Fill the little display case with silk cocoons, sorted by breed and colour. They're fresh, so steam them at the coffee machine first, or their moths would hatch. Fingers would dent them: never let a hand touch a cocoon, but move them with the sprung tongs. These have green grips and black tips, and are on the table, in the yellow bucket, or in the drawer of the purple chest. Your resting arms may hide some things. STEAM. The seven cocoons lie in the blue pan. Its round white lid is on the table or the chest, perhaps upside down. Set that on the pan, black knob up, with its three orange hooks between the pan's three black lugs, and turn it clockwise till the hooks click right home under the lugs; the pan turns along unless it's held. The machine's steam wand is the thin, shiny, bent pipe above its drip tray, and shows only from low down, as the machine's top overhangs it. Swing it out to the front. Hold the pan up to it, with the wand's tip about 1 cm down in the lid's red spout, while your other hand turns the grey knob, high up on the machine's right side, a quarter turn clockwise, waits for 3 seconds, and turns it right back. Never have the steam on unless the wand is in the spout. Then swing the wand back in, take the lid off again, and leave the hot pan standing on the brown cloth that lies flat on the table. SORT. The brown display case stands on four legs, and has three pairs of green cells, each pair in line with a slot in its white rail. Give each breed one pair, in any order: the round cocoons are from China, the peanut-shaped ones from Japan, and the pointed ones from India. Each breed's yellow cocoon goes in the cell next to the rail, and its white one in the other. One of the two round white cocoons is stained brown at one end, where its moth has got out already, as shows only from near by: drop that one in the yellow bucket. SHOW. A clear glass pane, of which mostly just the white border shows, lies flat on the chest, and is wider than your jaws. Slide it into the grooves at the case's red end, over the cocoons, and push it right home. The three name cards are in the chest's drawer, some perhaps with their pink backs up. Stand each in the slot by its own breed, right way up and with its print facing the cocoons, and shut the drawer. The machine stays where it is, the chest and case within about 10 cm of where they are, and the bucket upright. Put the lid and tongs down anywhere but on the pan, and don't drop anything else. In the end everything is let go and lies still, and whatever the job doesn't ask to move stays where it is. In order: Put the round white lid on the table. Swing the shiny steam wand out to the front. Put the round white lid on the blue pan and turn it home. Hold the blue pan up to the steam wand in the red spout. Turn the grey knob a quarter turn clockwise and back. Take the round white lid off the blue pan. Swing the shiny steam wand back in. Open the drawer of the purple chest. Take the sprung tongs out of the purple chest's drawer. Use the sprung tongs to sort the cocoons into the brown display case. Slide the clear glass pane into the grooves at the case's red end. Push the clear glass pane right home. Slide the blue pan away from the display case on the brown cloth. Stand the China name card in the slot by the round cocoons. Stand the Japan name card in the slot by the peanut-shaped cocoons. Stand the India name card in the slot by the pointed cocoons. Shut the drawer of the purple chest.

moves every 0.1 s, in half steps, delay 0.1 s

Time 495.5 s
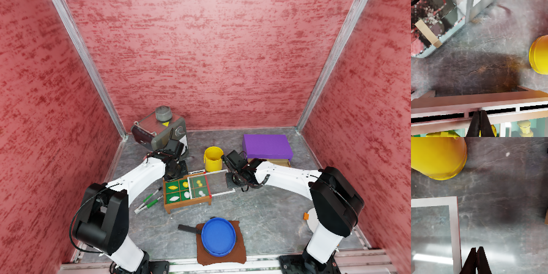C545 R532685360493591541599500517000 L472677365509592539596482520000

R433482493501498509500 L501526498495502502500
R432484490501500507500 L501526498495502502500
R431484488499500506500 L502526496495502502500
R429486487 L502526496495502502500
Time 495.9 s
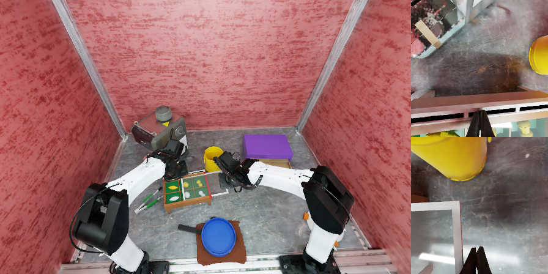C545 R522684358490590541598503518000 L472677365509592539596482520000

R436486488 L502526496495502502500
R439486489 L502526496495502502500
R441484490 L502526496495502502500
R449484493 L502526496495502502500
